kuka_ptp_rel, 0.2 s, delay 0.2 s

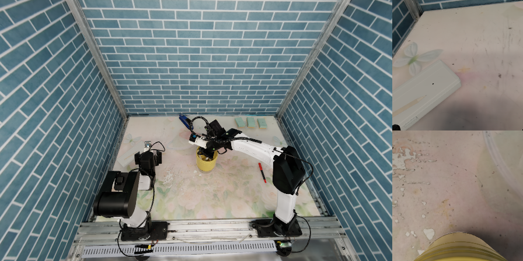R joints 39 112 90 -38 -18 -29, 341 47 136, 17 55 -82, 96 -29 1, 11. L joints -3 89 20 45 -17 3, 373 336 88, 88 25 -39, 20 -96 -18, 93. Camera -121 89 876, 64 -3 -77, -2 -100 1

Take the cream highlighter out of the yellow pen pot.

R: PTP_REL {A1 -1.06, A2 -2.80, A3 0.79, A4 -1.19, A5 -3.21, A6 0.04}
R: GRIP(0.0)
